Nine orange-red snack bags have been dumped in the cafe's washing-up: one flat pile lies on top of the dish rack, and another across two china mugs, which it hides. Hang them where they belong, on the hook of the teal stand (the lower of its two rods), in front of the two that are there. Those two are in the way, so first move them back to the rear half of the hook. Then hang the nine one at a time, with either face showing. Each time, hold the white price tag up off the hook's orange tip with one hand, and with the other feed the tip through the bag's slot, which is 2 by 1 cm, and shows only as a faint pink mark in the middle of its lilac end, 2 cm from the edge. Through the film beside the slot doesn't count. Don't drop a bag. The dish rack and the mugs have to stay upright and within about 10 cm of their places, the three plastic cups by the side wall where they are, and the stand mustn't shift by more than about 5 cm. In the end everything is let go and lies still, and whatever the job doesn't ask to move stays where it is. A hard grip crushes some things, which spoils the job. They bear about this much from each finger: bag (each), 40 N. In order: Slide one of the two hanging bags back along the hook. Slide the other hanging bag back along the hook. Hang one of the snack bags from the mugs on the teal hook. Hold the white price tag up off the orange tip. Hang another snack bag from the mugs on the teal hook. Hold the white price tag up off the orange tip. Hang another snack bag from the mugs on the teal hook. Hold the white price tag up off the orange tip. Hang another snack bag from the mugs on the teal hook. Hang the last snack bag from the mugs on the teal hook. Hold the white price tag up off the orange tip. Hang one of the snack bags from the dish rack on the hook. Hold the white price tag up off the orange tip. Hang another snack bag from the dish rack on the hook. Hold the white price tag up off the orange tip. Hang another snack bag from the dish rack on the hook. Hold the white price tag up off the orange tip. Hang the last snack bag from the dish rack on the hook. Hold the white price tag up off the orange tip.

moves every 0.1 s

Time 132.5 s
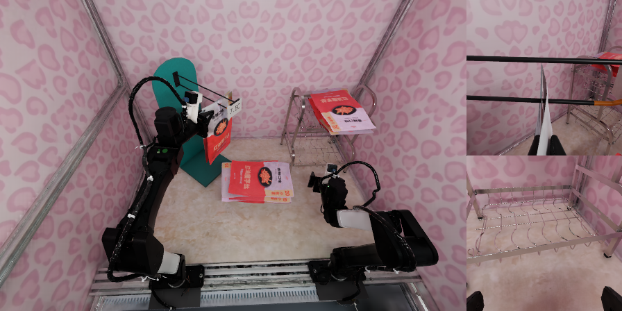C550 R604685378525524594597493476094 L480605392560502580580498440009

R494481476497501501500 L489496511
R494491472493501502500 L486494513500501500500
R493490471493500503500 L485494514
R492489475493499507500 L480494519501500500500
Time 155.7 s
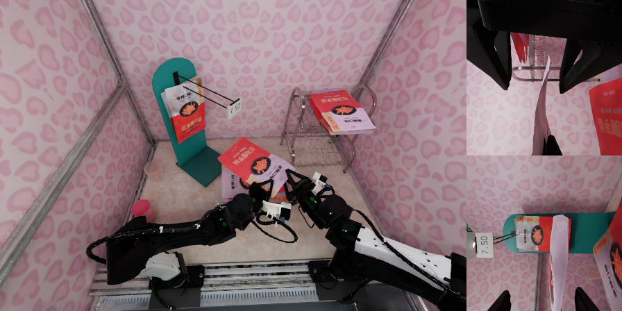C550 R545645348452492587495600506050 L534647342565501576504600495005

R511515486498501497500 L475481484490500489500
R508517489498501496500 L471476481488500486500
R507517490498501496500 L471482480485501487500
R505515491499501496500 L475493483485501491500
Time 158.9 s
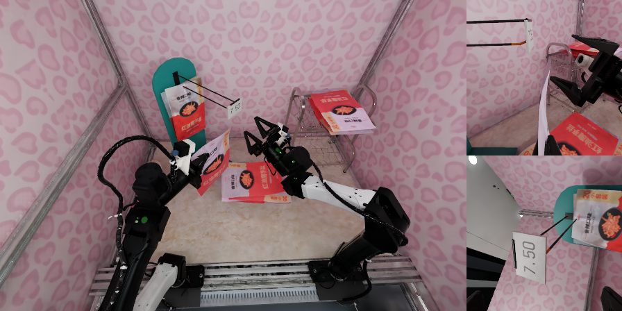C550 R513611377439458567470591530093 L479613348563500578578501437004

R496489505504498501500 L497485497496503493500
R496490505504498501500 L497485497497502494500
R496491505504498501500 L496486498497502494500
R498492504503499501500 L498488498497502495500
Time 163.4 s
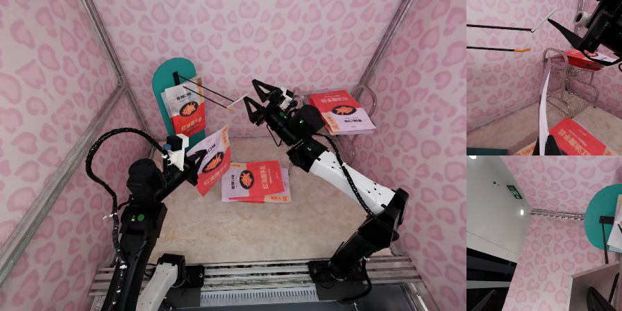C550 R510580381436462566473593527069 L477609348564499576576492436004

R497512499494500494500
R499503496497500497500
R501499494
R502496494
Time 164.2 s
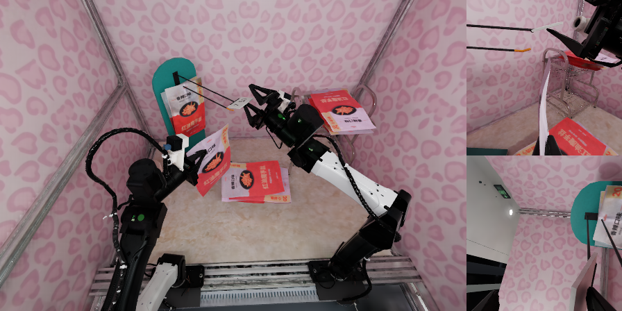C550 R509583380433468568478595522069 L477609348564499576576492436004

R502496499
hold
hold
hold
L509500511
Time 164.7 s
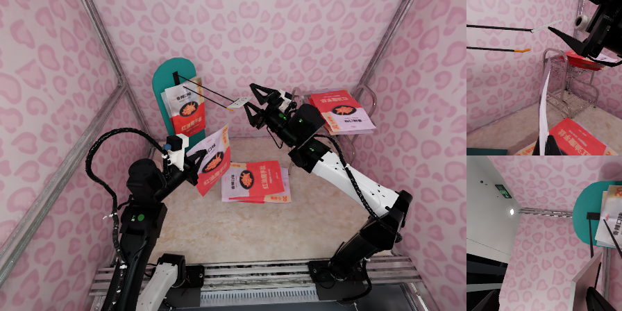C550 R509582380433468567477595523069 L477609348564498576576492436004

L519501523
L519500523
L519501530
L518500532501496500500
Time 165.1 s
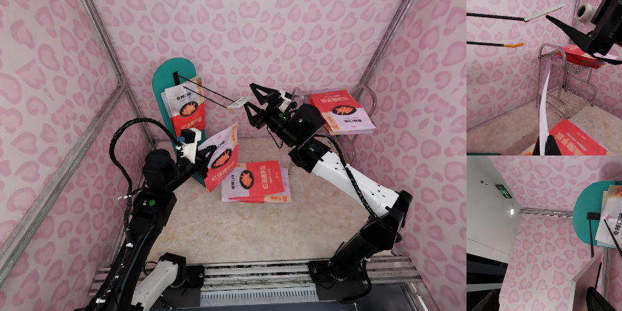C550 R509582380433468567477595523069 L485612356566502575575491434004

L514492524504496499500
L517488525505497499500
L516487525505497499500
R500502501 L513486521505497499500
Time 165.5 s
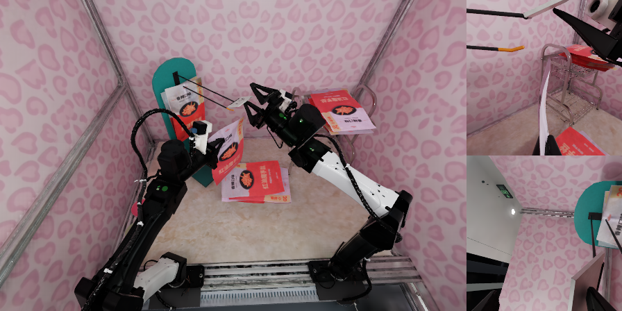C550 R509582380434467567477594523069 L492613365566502575575491435004

R499502501 L512488519505498499500
R499502501 L509488516504498499500
R499502501 L509487516504498499500
R499502501 L507487511504499499500
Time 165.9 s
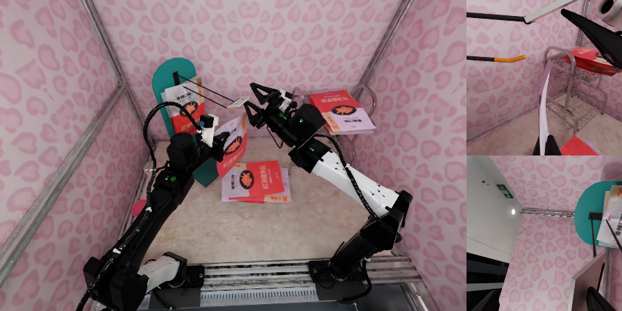C550 R509582380434467567477594523069 L495612371565502576576492436004

R499502501 L506489508504499499500
R499502501 L505489507503499499500
R499502501 L505489507503499499500
R499502501 L505489507503500499500
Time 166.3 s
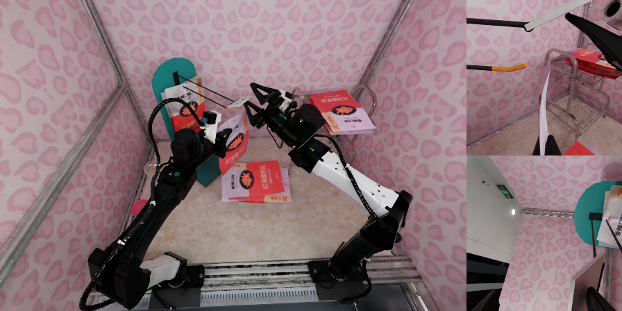C550 R509582380434467567477594523069 L497611374565501576576492436004

R499502501 L505490506503500499500
R499502501 L505491506
R499502501 L505491504
R499502501 L503491502
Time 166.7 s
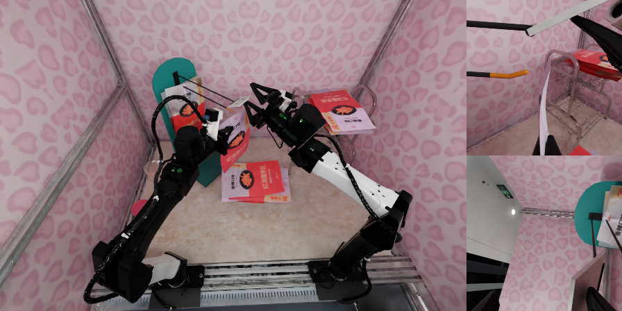C550 R509582380434467567477594523069 L498611377565501576576492436004

R499502501 L502491499
R499502501 L501491498
R499502501 L500491498
R500502501 L500491498
R500502501 L500491498
L500492498
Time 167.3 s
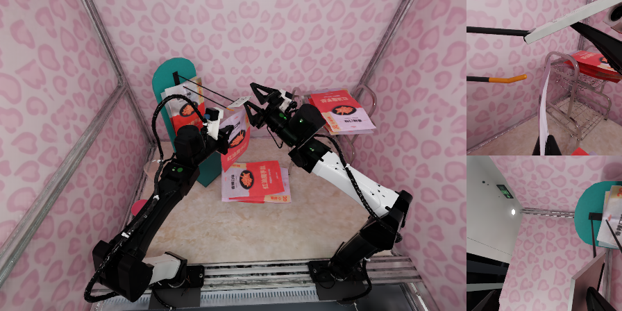C550 R509582380434467567477594523069 L499610377565500576576493436004

R499502501 L500495499
R499502501 L500497499
hold
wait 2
L499496502
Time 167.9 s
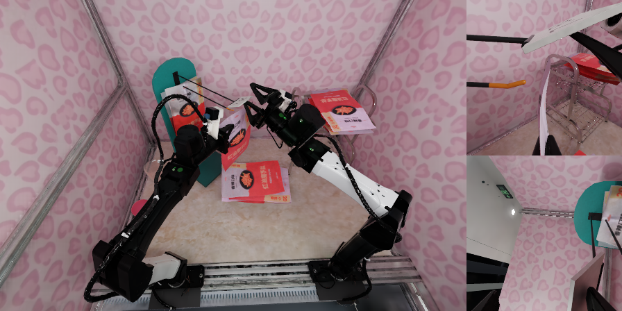C550 R509582380434467567477594523069 L499609377564499576576493436004

L498492506
L498489509
L498493511
L498504510496500501500
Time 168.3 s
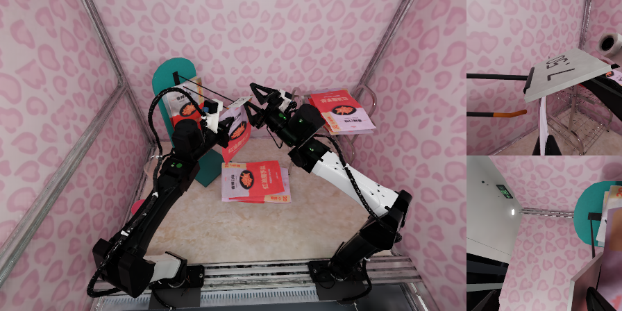C550 R509582380434467567477594523069 L499601377564494576576495435004

L498513508494500502500
L498516506494500502500
L498515505494500502500
L498514505495500502500
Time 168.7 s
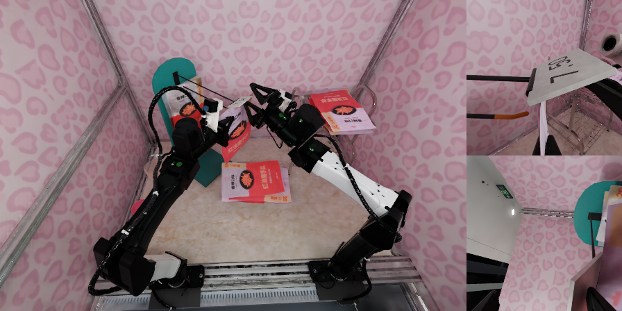C550 R509582380434467567477594523069 L499602378564495576576495435004

L498513505495500502500
L499512505496500501500
L500509503496500501500
L501505501
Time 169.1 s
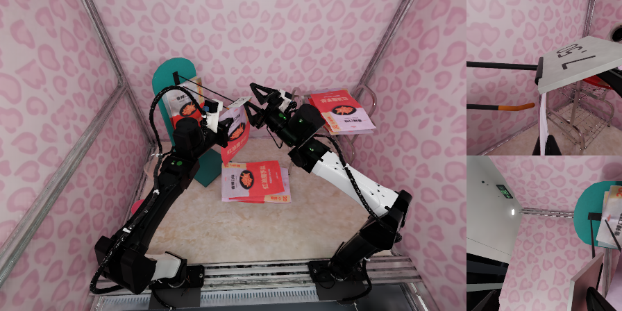C550 R509582380434467567477594523069 L498605379564499577577493436004

L500502499
hold
hold
L500498499
L500498499
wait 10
L497497501
L495496502502499500500
L493496503501498500500
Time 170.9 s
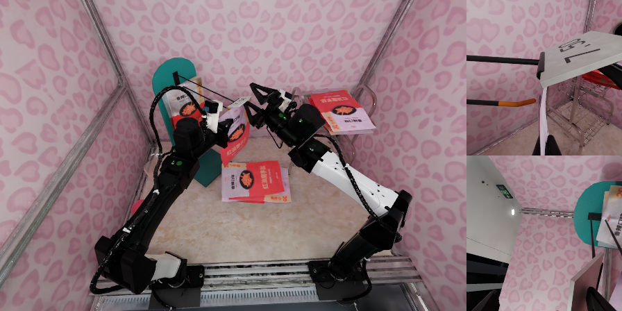C550 R509582380434467567477594523069 L498605380564500577577493436004

L492497504
L491497504501498499500
L491497504501498500500
L492497504501498500500
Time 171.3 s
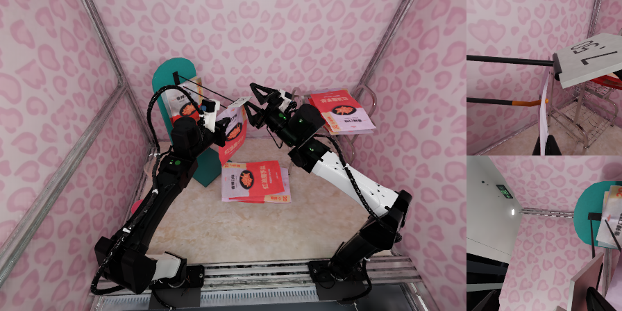C550 R509582380434467567477594523069 L496605381562500578578493438004

L492498503
L493499505
L493501507
L493502509
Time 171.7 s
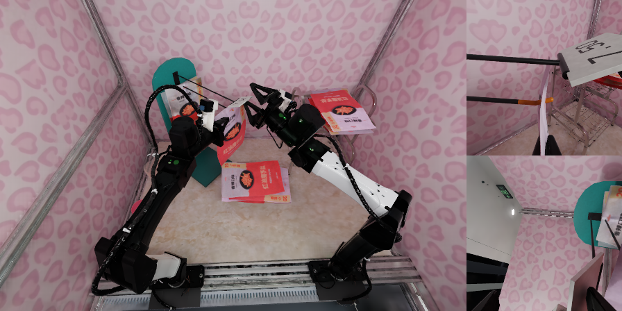C550 R509582380434467567477594523069 L495605381563500578578493438004

L494502509
L493502510501500500500
L493502510501502500500
L493502510501503500500
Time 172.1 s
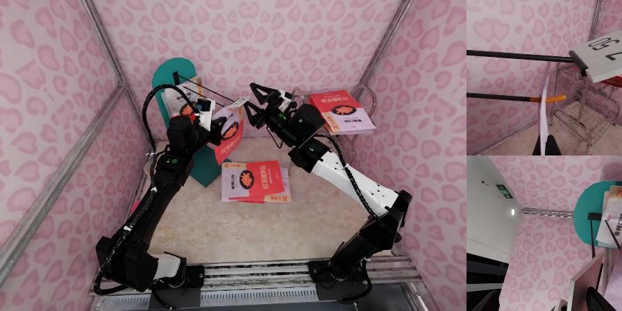C550 R509582380434467567477594523069 L492606383562500578578492438004

L496501508501503500500
L501500504501503499500
L503499502502503499500
L502498502
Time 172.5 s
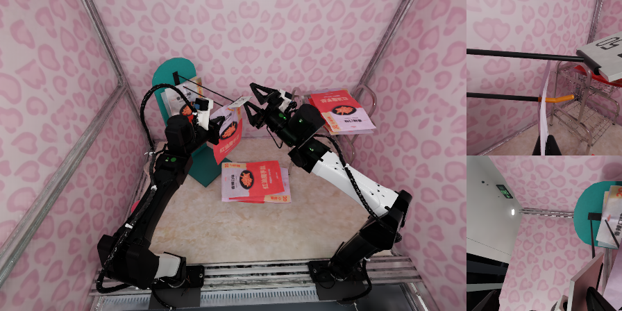C550 R509582380434467567477594523069 L491606384563499577577492437004

L501500503
L501501503
L501501503
L500501502
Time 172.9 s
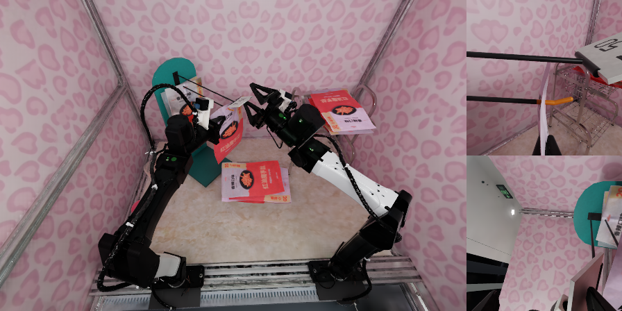C550 R509582380434467567477595523069 L492606384565499576576493436004

hold
hold
hold
R501510500 L488501511
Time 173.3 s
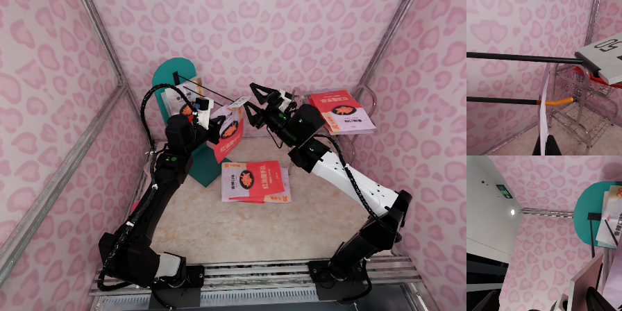C550 R509583380434467567477595523069 L492606385565498576576493435004

R501520500 L477501520
R502524500 L471501525
R502515499504500503500 L470498526
R503504498507501507500 L474496523
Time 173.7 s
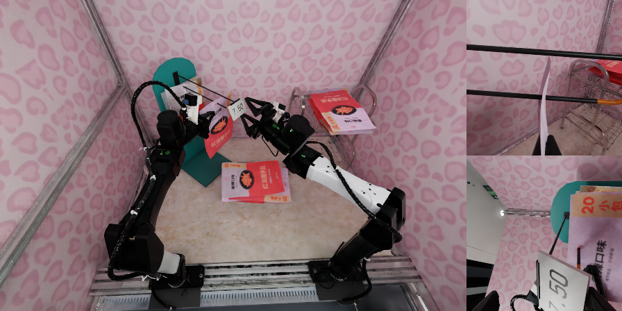C550 R507596383432473569481596519069 L481607394562498578578493438004

R502498498509501508500 L478496520499504500500
R506504496506500505500 L477498521499504500500
R508511493502500501500 L476500522498504500500
R510513491500500499500 L477500520498503500500
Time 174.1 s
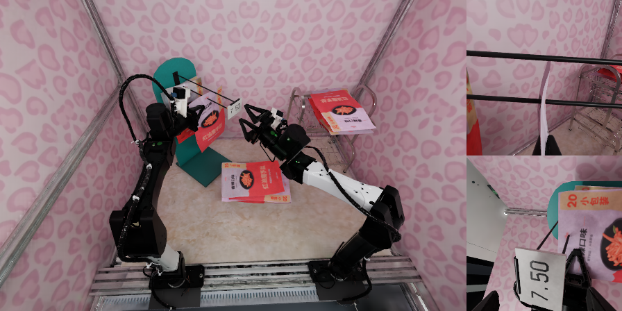C550 R506604383433472568480596520069 L471606403563497578577493437004

R522509485500498498500 L477500520498503500500
R534502478501496498500 L478500519498502500500
R541499474502495497500 L478500520498503500500
R541500474502493497500 L480500518498502500500
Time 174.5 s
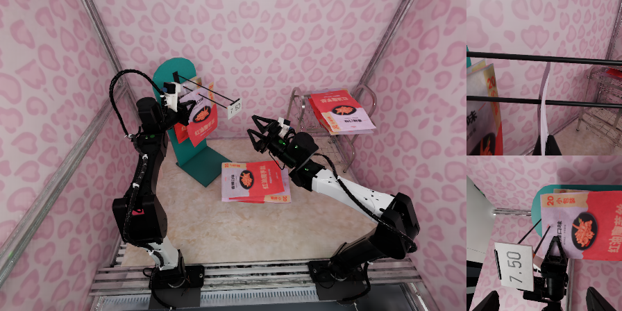C550 R515612380431478569485597517069 L462606410564497577577493436004

R535507474500491495500 L482501515
R532517476498490493500 L485501513
R521514480498491494500 L491500508497502500500
R521515479498491494500 L494501506497501500500
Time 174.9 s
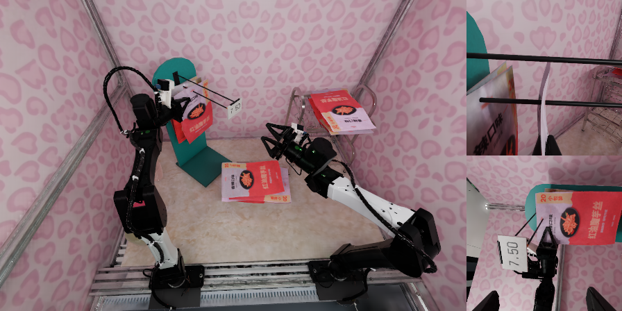C550 R526617375426483565490598514069 L457606415565496576576494435004

R523516478498490494500 L493501505497500500500
R529521476497490492500 L492501506496500499500
R524513480498492494500 L492501506496499499500
R520514479498490494500 L491501507496498499500
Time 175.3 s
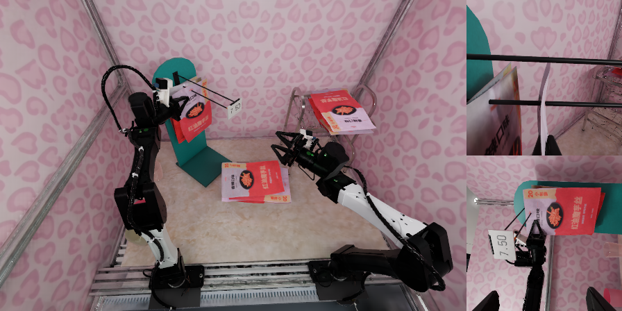C550 R535624372422490562495599510069 L456606416566496575575494434004

R520520479498490493500 L491501506496498499500
R525529479497489491500 L490501507496498499500
R519520482498491493500 L491501506496498499500
R515521483499490493500 L493501504496498499514
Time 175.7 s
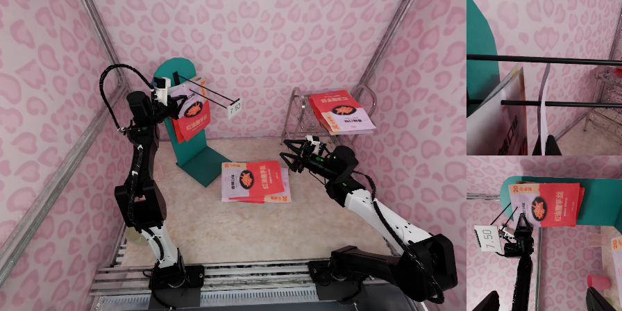C550 R543632369419497558501600506069 L454605418566495575575495434006

R514525484499490492500 L496501502496498499510
R517533485498489491500 L498505501495498499505
R518537489498490490500 L491519493490499498500
R514539490498489491500 L483525484486499497500
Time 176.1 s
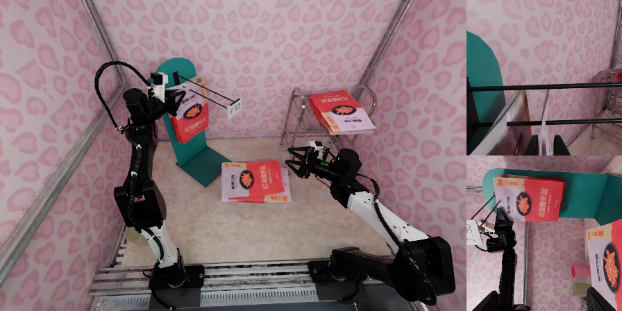C550 R550642367415506553508600503069 L452600416565491575575501434014

R511542492497488491500 L477525473486499497500
R507533493497490493500 L484521477488500497500
R506534495497491493494 L488518475489501497500
R506534495498491493494 L490521476488502497500
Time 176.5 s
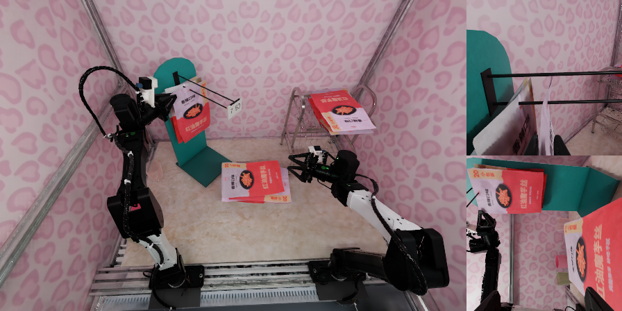C550 R553653368413513547516599501065 L445599408564491576577502436014

R507539498497491493488 L486527475486502496500
R507538498496492494488 L486526477486501496500
R505529496497492495488 L489525480487502495500
R503520494498493496488 L493524483487502495500
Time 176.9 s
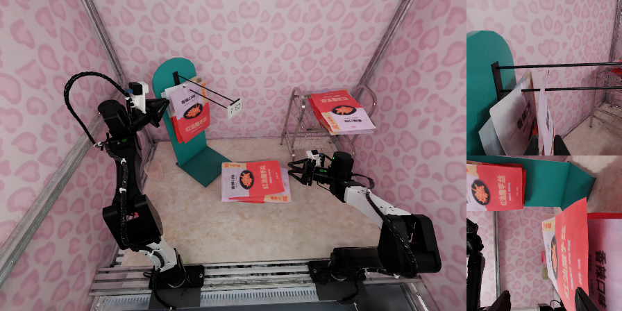C550 R556664369412521542522597498048 L440599401564491577577503436014

R502513494499494497488 L494525486486502495500
R501508495499495499491 L494525489486502495500
R502505496500495499500 L495526491486502494500
R502504497499496500500 L496528493486501494500
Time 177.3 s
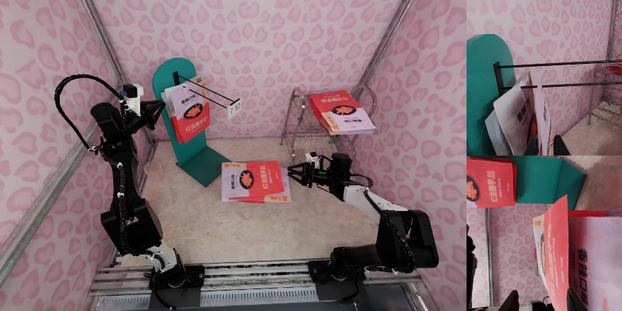C550 R556668369412524540525597499037 L438599397564491576577504436014

R501503497499496500500 L496527494486501493500
R501502497499496500500 L496526494486501494500
R501501497499496500500 L495524494486501494500
R501499497499496501500 L497525496486501494500
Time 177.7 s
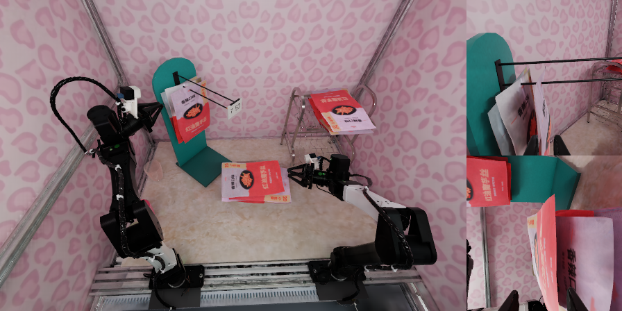C550 R557671369412526539527596498037 L436599394565491576576505436014

R500496497500496501500 L499526499486501493500
R500493497500496502500 L500527501485501493500
R500492497500497502500 L500527502485501493500
R500492498500497502500 L500526502485500493500
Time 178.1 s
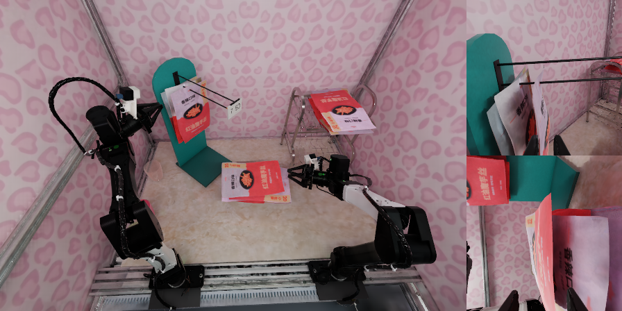C550 R557672369411526539527596498037 L436599394565492575576505435014

R500492498500497502500 L499526502485500493500
R500493498 L499525502486500493500
R499496498 L499521502488500494500
R499500498 L500516502490500495500
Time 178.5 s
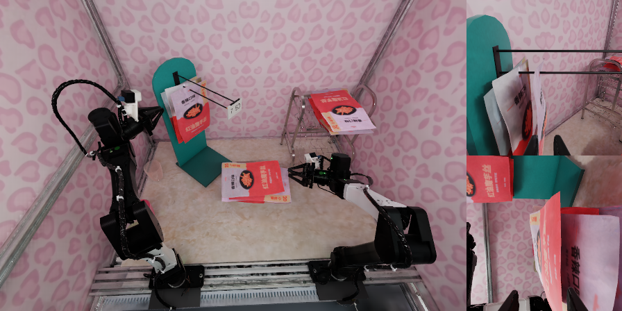C550 R557670368410524537526597499037 L436603394565495576576498435014

L500510501493500496500
L500507501495500497500
L500504500496500498500
L500503500
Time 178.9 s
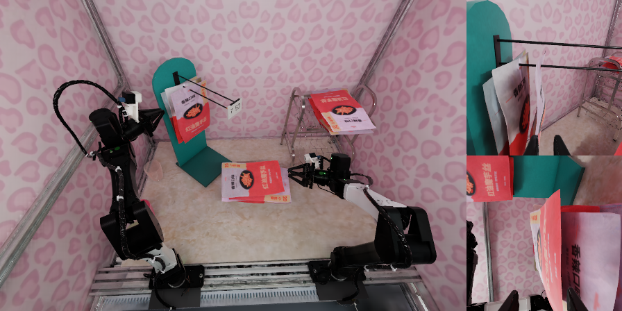C550 R557670368410524536525597499037 L436605394565497576576492435014

L500501500
hold
L500497500
L501497500
L501497500
L500497500
L500497500
L500497500
L500497500
L501497500
L500497500
L500497500
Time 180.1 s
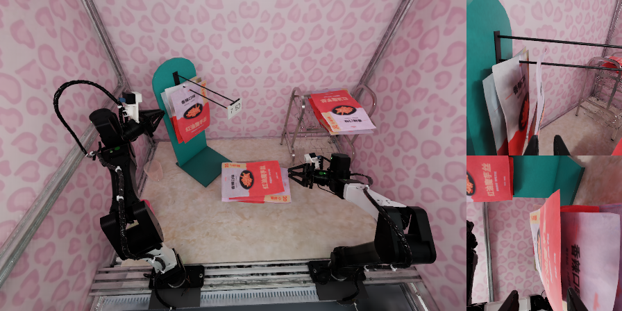C550 R557670368410524536525597499037 L436606394565498576576491435014

L500498500
hold
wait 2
R497502504500501499500
R494505507499502499500
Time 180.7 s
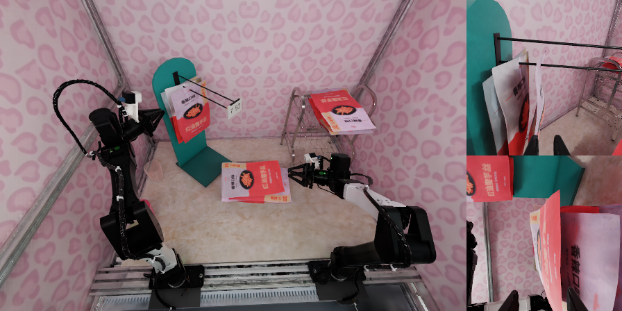C550 R557670368410524536526597499037 L436605394565497576576491435014

R493507509499504499500
R492507509499504499500
R493506508499504499500
R494509507498504500500
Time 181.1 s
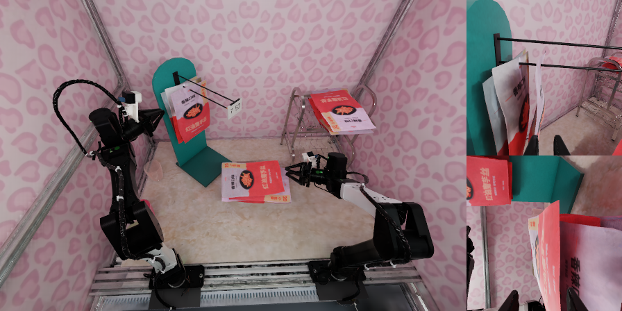C550 R555671371411525538526596499037 L436605394565497576576491435014

R494510507497504500500
R494510506497504500500
R494510504497504499500
R496508502497503500500
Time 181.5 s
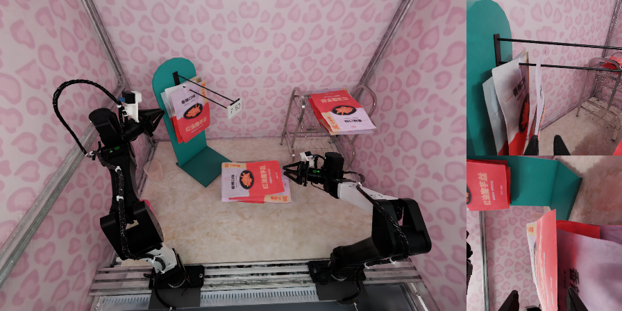C550 R553672373412525540527596499037 L436605394565497576576491435014

R498507500497502500500
R499507499497502500500
R499507498497502500500
R499507498497502500500
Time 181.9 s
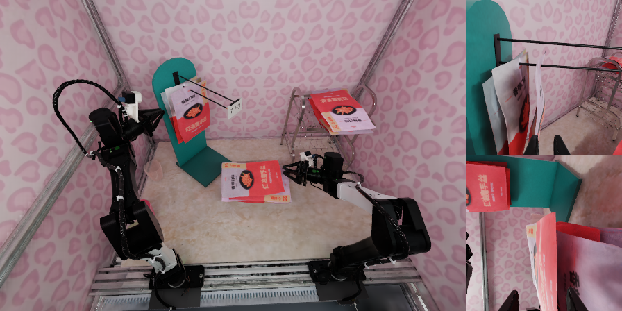C550 R553673374412525541527596498037 L436605394565497576576491435014

R499507498497501500500
R499505498
R499502499
R500502499
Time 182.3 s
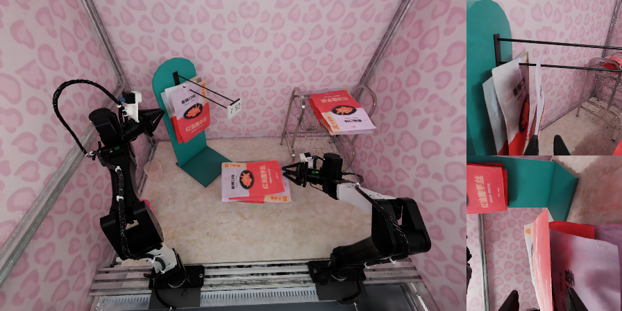C550 R553674373413526541527596496037 L436605394565497576576491435014

hold
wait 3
R497500498
R493500497500498500500
R490500495500497500500
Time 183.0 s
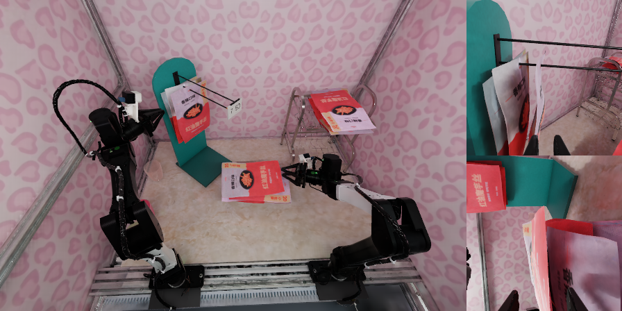C550 R551674372412526540527596495037 L436605394565497576576491435014

R489498495501496500500
R487498498501496500500
R486498500501496500500
R488498502501496500500
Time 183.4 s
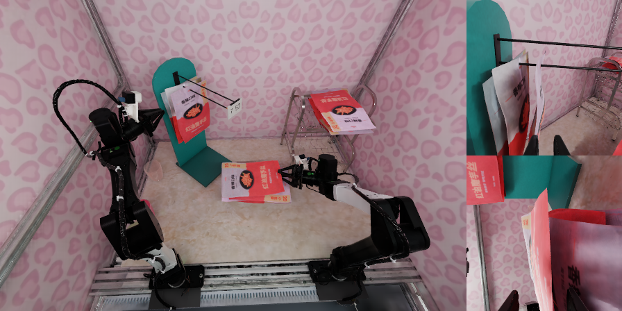C550 R547676370410527535527596495037 L436605394565497576576491435014

R490495505501497500500
R492492507503497500500
R491490507503497500500
R491491505503497500500
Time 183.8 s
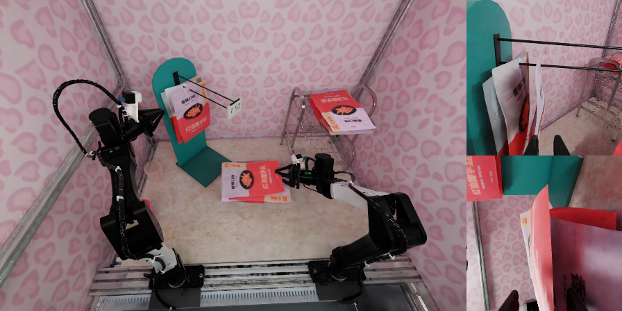C550 R545676371410527533527596496037 L436605394565497576576491435014

R493492504502498500500
R496493504
R500492505504500507500
R501491505507500513500
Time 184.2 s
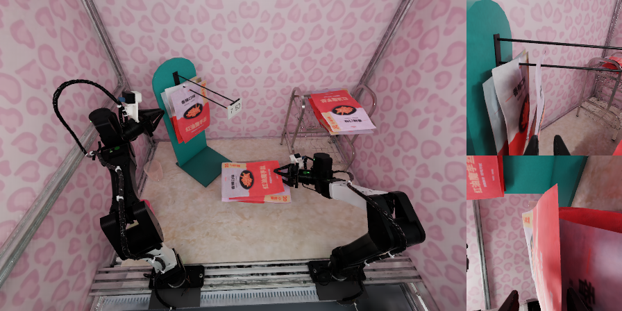C550 R543676371409525533525597497037 L436605394565497576576491435014

R503491503509499519494
R503488501510498522494
R503483501509498517488
R502481501509499511488
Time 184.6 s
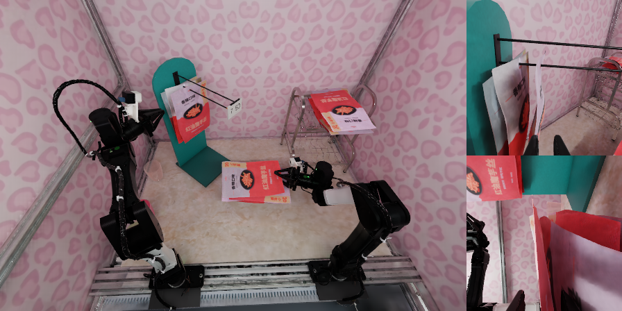C550 R544677372406508533508600500024 L436605394565497576576491435014

R501481500508499506488
R501486500506499503488
R501491500504499502491
R502492500504500501495
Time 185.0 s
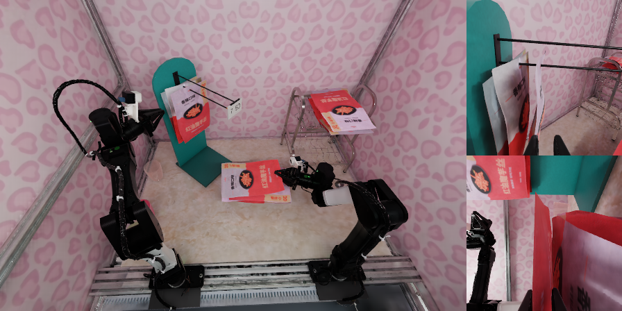C550 R543675372406504533505600502013 L436605394565497576576491435014

R501490500505499501500
R501490500505499501500
R501491500504500501500
R501493501503500500505
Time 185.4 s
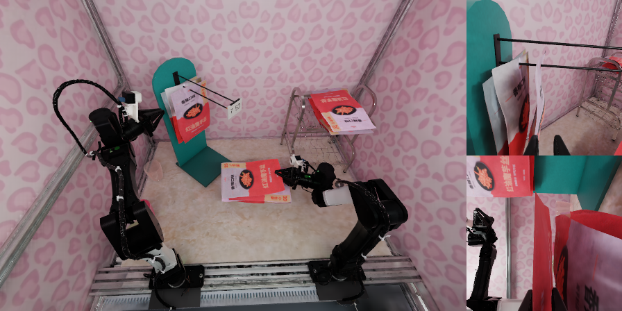C550 R543674371405503532504600505012 L436605394565497576576491435014

R501495502
R501496502
R500496502
R500497502
R500497502
